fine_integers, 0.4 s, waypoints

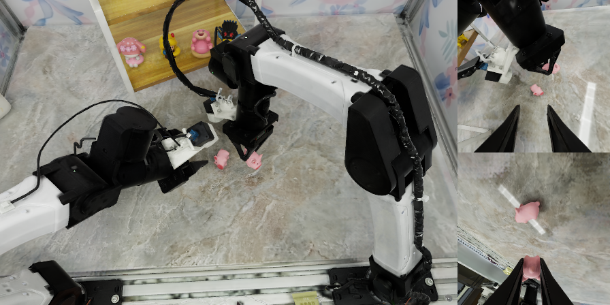R 268 -58 81, -28 5 -96, 69 -68 -24, 22. L 244 46 134, 45 -65 -61, -89 -38 -26, 45. Camera -41 -4 701, 45 -2 -89, -5 -100 0
26817,-5790,8069,-27188,-11692,3638,2190,24418,4553,13352,20802,-15614,12106,4473

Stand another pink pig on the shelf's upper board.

26936,-5555,7616,-27296,-9618,4110,1830,24847,3698,14798,20264,-15640,12700,4526
